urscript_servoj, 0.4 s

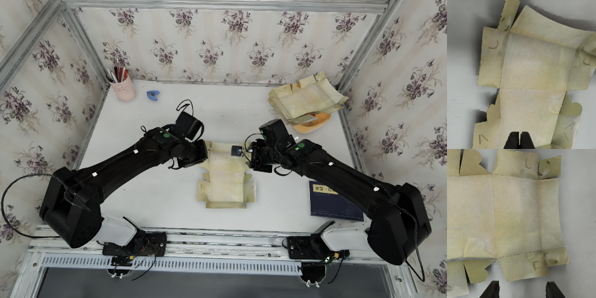R joints 34 81 54 -29 -10 -52, 271 -72 128, 37 47 -80, 92 -9 38, 35. L joints -34 84 59 -39 10 -48, 269 88 118, 28 -37 -89, 14 -90 42, 0. Camera -118 15 832, 51 0 -86, 2 -100 1
servoj([0.6000, 1.4091, 0.9418, -0.5108, -0.1726, -0.9083]) # right
rq_move(153) # right
servoj([-0.5927, 1.4633, 1.0358, -0.6876, 0.1679, -0.8319]) # left
rq_move(255) # left

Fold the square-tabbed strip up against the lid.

servoj([0.2951, 2.0020, 1.6679, -1.1296, -0.6691, -1.3773]) # right
rq_move(145) # right
servoj([-0.6020, 1.4719, 1.0307, -0.6661, 0.1485, -0.8431]) # left
